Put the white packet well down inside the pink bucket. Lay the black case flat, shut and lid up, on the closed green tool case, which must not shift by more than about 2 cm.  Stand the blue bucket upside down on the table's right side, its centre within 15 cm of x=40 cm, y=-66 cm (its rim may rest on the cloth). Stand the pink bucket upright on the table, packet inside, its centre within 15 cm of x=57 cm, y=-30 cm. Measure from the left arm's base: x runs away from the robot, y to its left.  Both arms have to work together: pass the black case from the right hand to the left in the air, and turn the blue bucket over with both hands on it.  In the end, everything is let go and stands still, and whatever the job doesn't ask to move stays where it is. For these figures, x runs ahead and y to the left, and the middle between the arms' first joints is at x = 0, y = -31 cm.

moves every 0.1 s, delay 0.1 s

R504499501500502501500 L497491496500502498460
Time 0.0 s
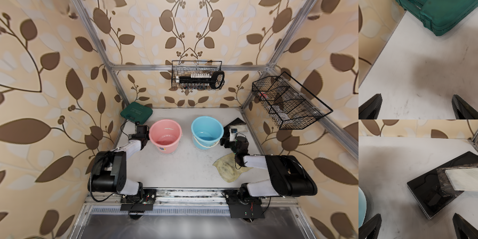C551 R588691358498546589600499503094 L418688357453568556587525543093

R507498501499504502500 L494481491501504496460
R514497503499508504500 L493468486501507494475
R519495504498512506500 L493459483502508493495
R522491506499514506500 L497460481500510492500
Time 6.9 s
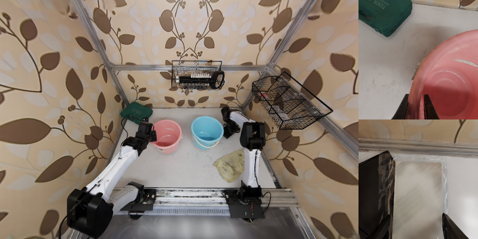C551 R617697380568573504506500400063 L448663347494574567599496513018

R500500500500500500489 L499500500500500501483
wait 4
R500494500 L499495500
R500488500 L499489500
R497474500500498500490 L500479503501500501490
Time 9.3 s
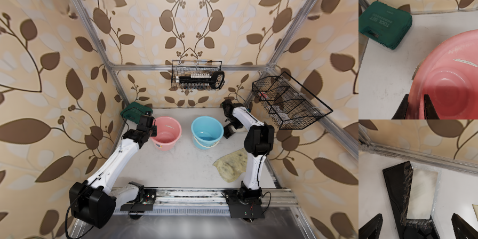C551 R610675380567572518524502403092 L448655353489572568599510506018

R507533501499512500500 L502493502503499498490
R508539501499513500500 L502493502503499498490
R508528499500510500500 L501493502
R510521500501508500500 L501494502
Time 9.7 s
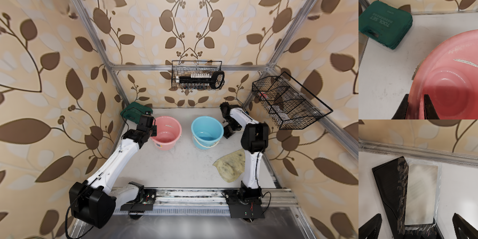C551 R612686380568573509514499401093 L448655353489572569599509507018

R510516501502506500500 L501494501
R510518502501504500500 L501495501
R510521503501503500500 L500497501
R508521502 L501498501
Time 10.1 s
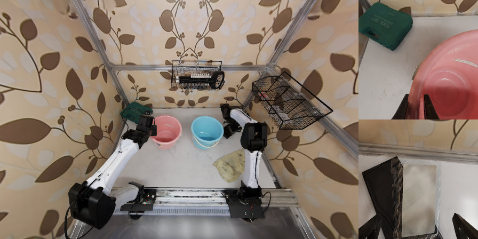C551 R615688380568573507509501400093 L448654353489571570599508508018

R507520501 L501498501
R506519501
R506518501
R506517501
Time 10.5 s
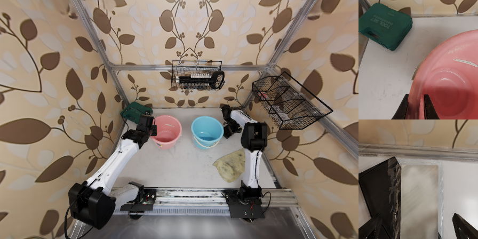C551 R616692380568573507508503400093 L449654353489571570599508508018

R506517501
R504515500
R503514500
R502512499
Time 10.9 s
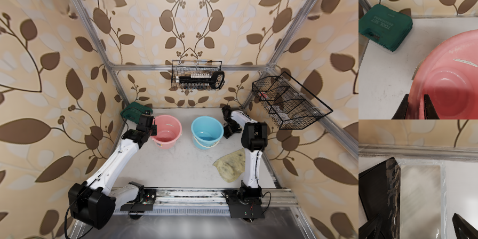C551 R617693380568573508508503400093 L449654353489571570599508508018

R502511499
R502511499
R502511498
R502510498497500500460
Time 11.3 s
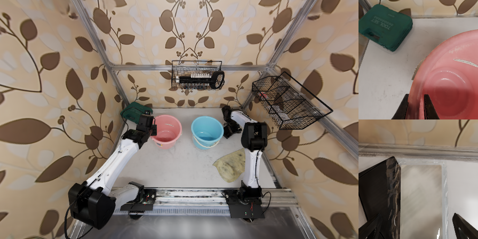C551 R618695381568573507508503400093 L449654354489570570599508508018

R501506499498500500460
R500502500500500500474
R499500500500500500489
R499500500500500500489
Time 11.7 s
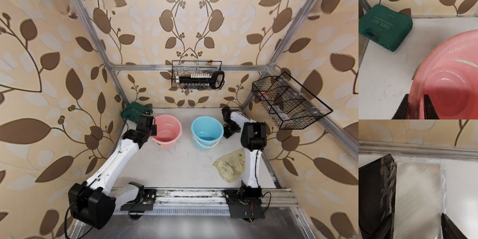C551 R618696380569572506508501400061 L449654354489570570599508508018

R499500500500500500489
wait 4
R499500500500500500515
R500500500500500500515
R500500500500500500511
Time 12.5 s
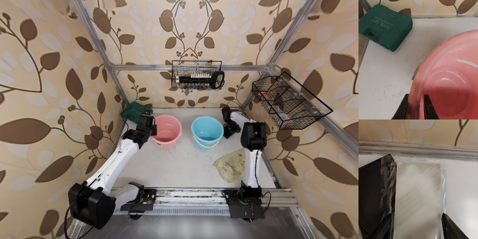C551 R618696380569572506508501400074 L449654354489570570599508508018

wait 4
R501501500
R502503500499501499500
R503505500
R503505501
R503501501
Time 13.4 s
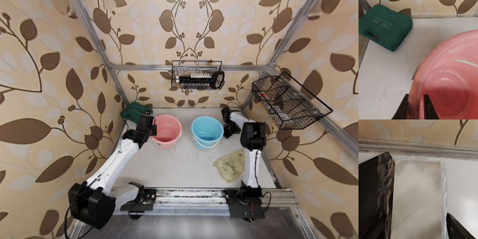C551 R618698380569572505508499400074 L449654354489570570599508508018

R503500502
R503500502
R503500502
R503500502
R503500502500501499475
R502500502500501499475
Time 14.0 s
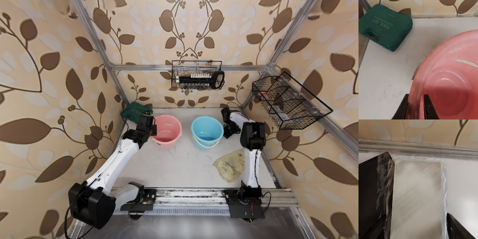C551 R618698380570572505508500400064 L449654354489571570599508508018

R502500500500501500486
R501500499500501500486
R501500498500501500486
hold
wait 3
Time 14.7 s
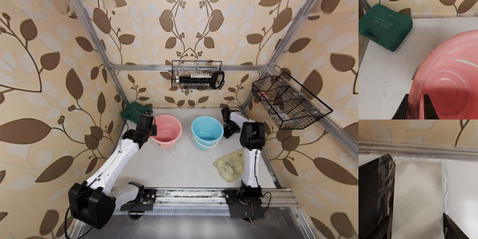C551 R619698381570571505507500400064 L449654354489571570599508508018

R500494499 L501493504501501501490
R500488499 L503485509504503502490
R497473500500498500490 L505478515507504505490
R494460503501496501490 L507474519509505507490
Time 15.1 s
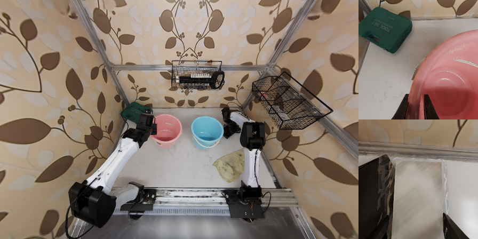C551 R619697380570571503506498400064 L449651355489569572599510506018

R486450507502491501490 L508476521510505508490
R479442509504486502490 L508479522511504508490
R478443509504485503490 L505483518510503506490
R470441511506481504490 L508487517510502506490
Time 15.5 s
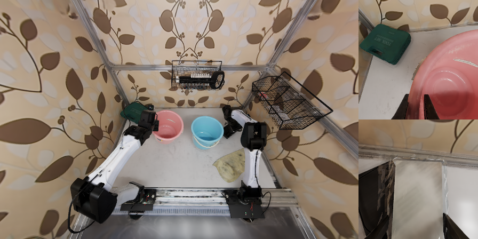C551 R618688381570572507512498401064 L452646361489563577599517501018

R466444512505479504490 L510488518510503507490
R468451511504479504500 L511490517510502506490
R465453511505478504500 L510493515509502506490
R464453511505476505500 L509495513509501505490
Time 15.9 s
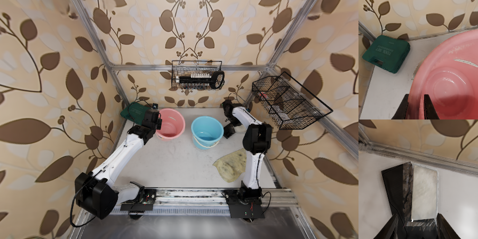C551 R611676383566573519528499404049 L456644365488557581597523498018

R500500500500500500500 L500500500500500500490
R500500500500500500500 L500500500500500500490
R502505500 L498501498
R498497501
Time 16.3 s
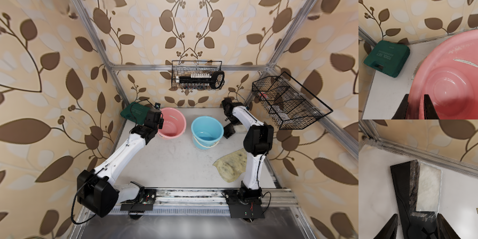C551 R610676383564574520532498405049 L457644365488556582597526497018

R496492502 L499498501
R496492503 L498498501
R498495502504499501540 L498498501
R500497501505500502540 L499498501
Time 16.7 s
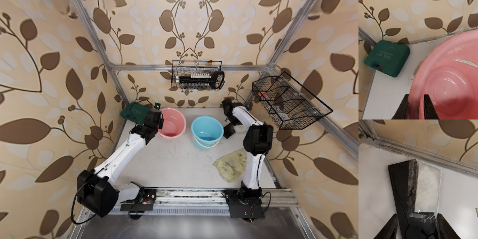C551 R610676383564574520532498405067 L457644365488556582597526497018

R506504498509503505527 L500498500
R511506497514505508506
R514505498519507511500
R512500503522507512500
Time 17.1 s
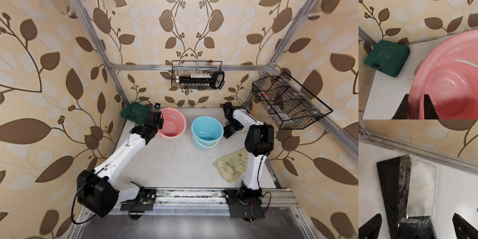C551 R614684378563576517527499404093 L457644365488556582597526497018

R506495510522505511500 L500498500
R502494512521503510500
R500493512519502509500 L500498500
R500492510517502508500
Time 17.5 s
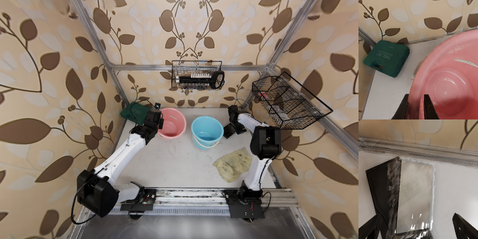C551 R618688376559578522520513403093 L458644365488556582597525497018

R501490511515502507500 L500498500
R500489510514501506500
R498487510512500505500
R498487508512500505500
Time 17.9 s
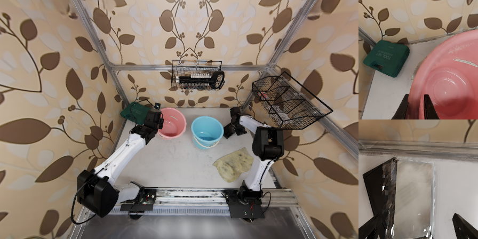C551 R619690376556579525516519403093 L458644366488556582597525497018

R499487508512500505500
R499487507512500505500
R498486508510500504500
R496484510509499503500
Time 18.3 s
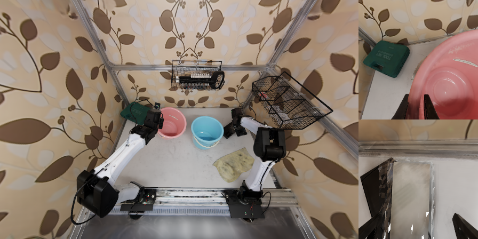C551 R620692376555579527514523404093 L458643366488555583597525497018

R495483510509499502500
R495483509508498502500
R496483509508498502500
R496485507506498502500
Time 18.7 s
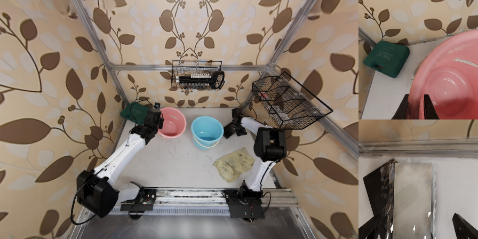C551 R620690377554579530513527405093 L458643366488555583597525497018

R497491505504499501500
R498498502
R499502500
R500503499
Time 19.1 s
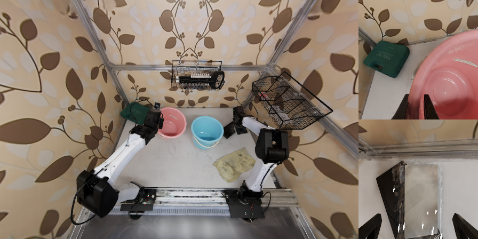C551 R620687378553578533513531406093 L458643366488555583597525497018

R500502499
R500502499
R500502499
R500502499
R500502499
R500502499
R501502499
R501502499
R500502499
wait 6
R502504500500500500493
R503508501499500500493
R505516504
R506521507501500499500
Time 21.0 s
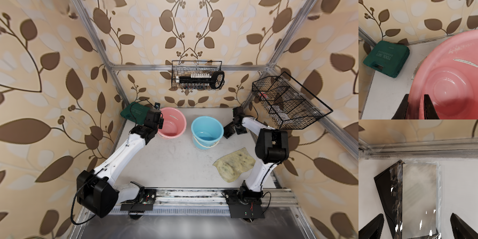C551 R620688378553578533513530406087 L458643366488555583597525497018

R506522507
R507520506
R507515509
R507512509
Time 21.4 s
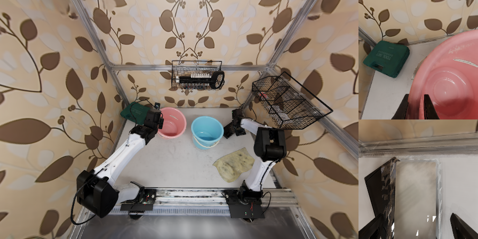C551 R621694379553578532513530406087 L458643366488555583597525497018

R506512508
R505512506500500499500
R504512505
R504512505
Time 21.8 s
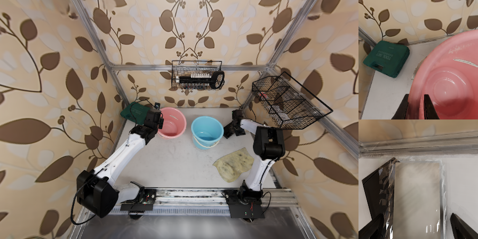C551 R622697380553578532513531406087 L458643366488555583597525497018

R505509505
R505507505
R504505504
R503504504
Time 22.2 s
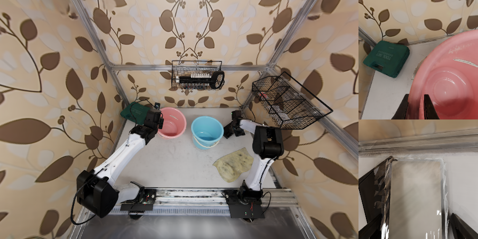C551 R622699380554578532512531406087 L458643366488555583597525497018

R503504503
R503504503
R503504503
R503504502500499499472
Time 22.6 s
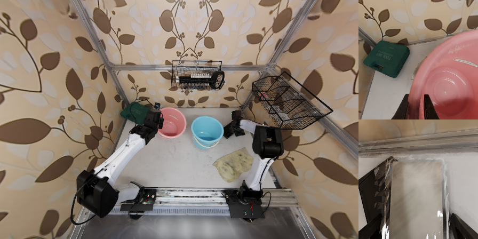C551 R622699381554578532512531406087 L458643366488555583597525497018

R502501502500500499472
R501499502501500499485
R500499501500500499493
R500499501500500499493
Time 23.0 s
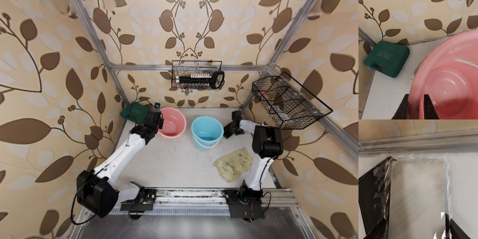C551 R623700381554578533513531406066 L458643366488555583597525497018

R500499500500500499494
R500499500500500499504
R500499501501500499490
hold
R500500500500500500504
hold
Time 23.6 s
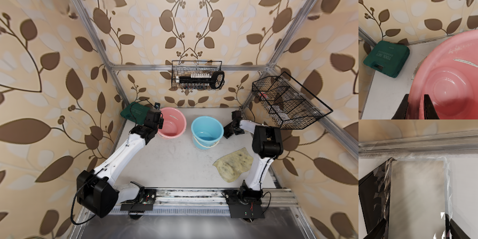C551 R623700381555577533513531406066 L458643366488555583597525497018

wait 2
R500499499
R500498499
R500494499
R499490499
R499488500
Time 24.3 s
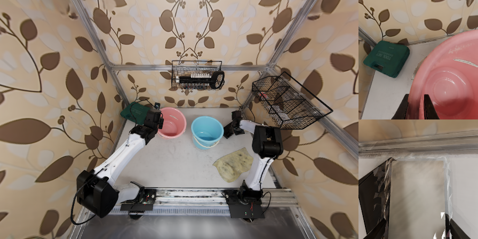C551 R623700381554577532513530406066 L458643366488555583597525497018

R500486501
R500485503
R500485504
R500485505503500500500
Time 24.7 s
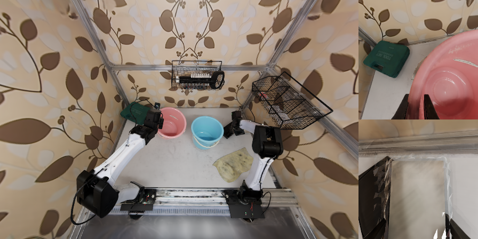C551 R623700380554578531513528405066 L458643366488555583597525497018

R500485505503500500500
R500485505503500500500
R500486505503500500500
R500489503
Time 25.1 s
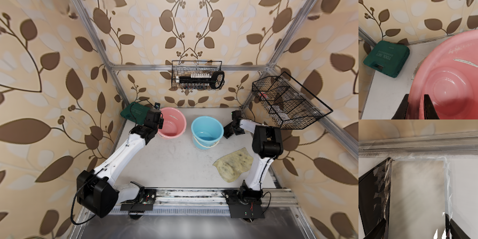C551 R623699381554578531513529405066 L458643366488555583597525497018

R500491502
R500492501
R500495501
R500498501
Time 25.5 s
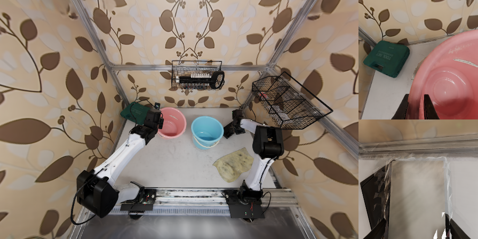C551 R623696381555577532513530406066 L458643366488555583597525497018

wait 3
R499495500 L497497503501500501490
R499489500 L494495506503499501490
R497476501501499500500 L499498507504499502490
R494464502501497500500 L504501508506499502490
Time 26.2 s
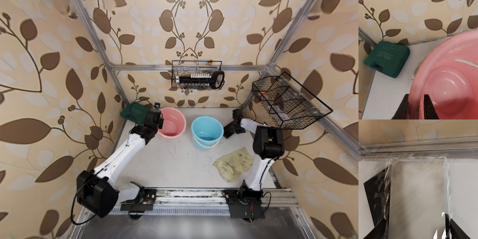C551 R623694381555577532513530406066 L457643366487554583597525498018

R484461504502492499500 L505501506504500502490
R473464507501486497500 L505500505503500502490
R471478505499486498500 L504497505
R466484506499483497500 L504498505
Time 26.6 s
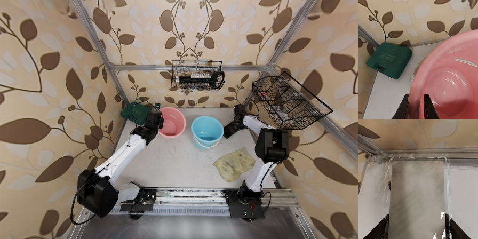C551 R618681384554574541522534409066 L457643367486551585596526500018

R465485507499481497500 L503500504
R469485507500482498500 L503500504
R465482507501481498500 L503501503
R464481507501479497500 L503501503
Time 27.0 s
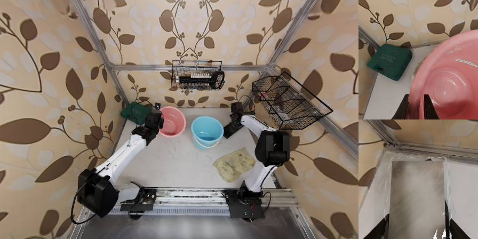C551 R610674386549572549537534414066 L457643367485551585596527500018

R468487506501481498500 L502500502
R466483505501480498500
R466481504501479498500 L500498500
R470485503501481498500 L500498500
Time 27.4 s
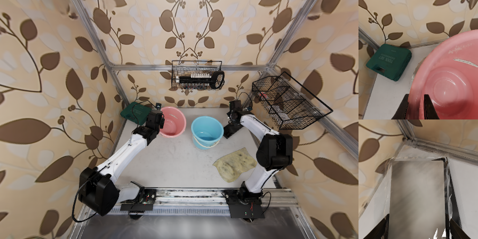C551 R602666387542570558553533422066 L458644368486551585596528500018

R466481502502479498500 L500498500
R464479501503478498500 L500498500
R468484501502480498500 L500498500
R465483500502479498500
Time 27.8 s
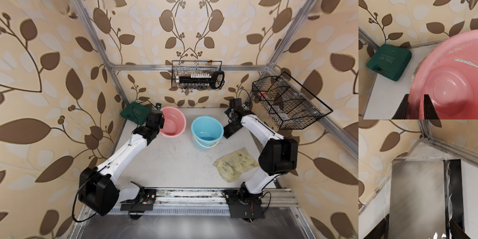C551 R593658387533567567567534434066 L458644368486551585596528500018

R463482498503478498500 L500498500
R467486498502480498500
R464483496503479498500 L500498500
R461482495503477498500 L500498500
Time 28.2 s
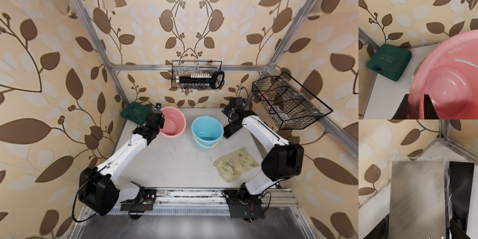C551 R586650385523564573578533447066 L458644368486551585596528500018

R465487495503480498500
R461487493503479498500
R459488491503478497500 L500498500
R463492493502480498500 L500498500
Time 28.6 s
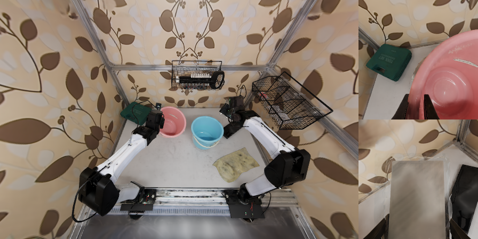C551 R576644383511561579587532463066 L458644368486551585596528500018

R459493491503479498500
R457494490503479497500
R459496490503480497500
R455494490504479497500
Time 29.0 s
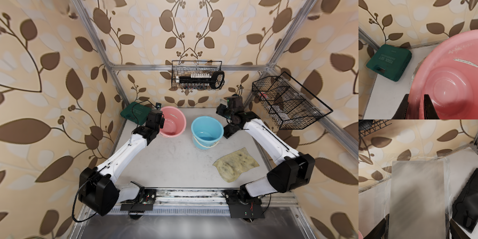C551 R566640379499559581594529480066 L458644368486551585596527500018

R454494489505479497500
R457495490505481498500
R454496489505480498500
R453496489505479497500
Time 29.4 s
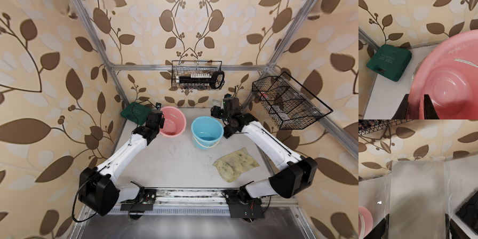C551 R555637375488557581597525497066 L458644368486551585596527500018

R456498490505480498500
R453499489505480497500
R452500487506480497500
R453500488506480498500
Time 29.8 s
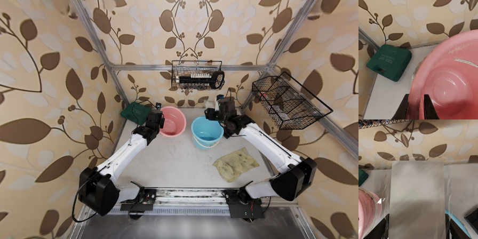C551 R543637371477555580597520514066 L458644368486551585596527500018

R451502487506480498500
R451501487506480497500
R452502488506480497500
R450504488505480497500
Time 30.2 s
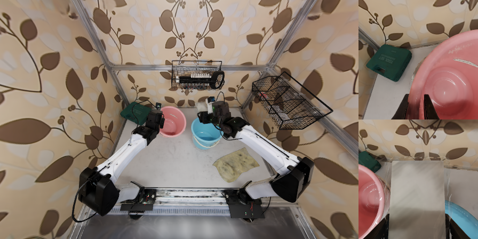C551 R530636366465553577593514532066 L458644368486551585596527500018

R449506489505479497500
R450508490504481497500
R447510490504480497500
R447508490504479497500
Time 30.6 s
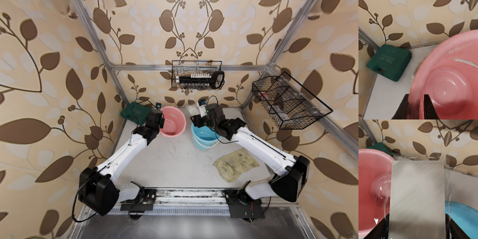C551 R519638361456553572588508548066 L458644368486551585596527500018

R449504491505480498500
R453503492505481498500
R458503493504483499500
R462504495503485499500
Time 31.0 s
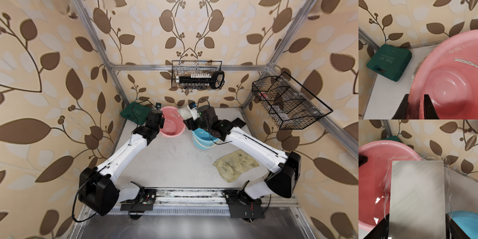C551 R508638358447554566579502561066 L458644368486551585596528500018

R466505496502487500500
R470506496502489500500
R473507495501490501500
R475506496501491501500
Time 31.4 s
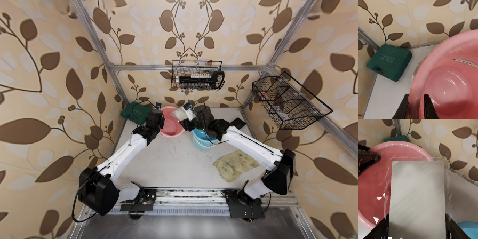C551 R503638356444554563574499567066 L458644368486551585596528500018

R475505497501491501500
R475505497501491501500
R475506497501491501500
R478508497500492501500
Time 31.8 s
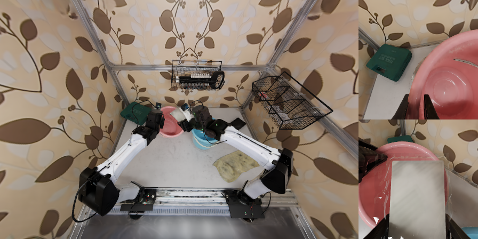C551 R500638355442553561571497570066 L458644368486551585596528500018

R481508498500494502500
R483507499499495502500
R484506499499495502500
R484506499499495502500
R485507499499495502500
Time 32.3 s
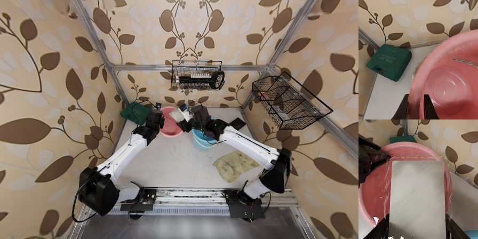C551 R499638355441553560570497572066 L458644368486551585596528500018

R487507499499496502500
R491503500500497502500
R495499500
R498498500
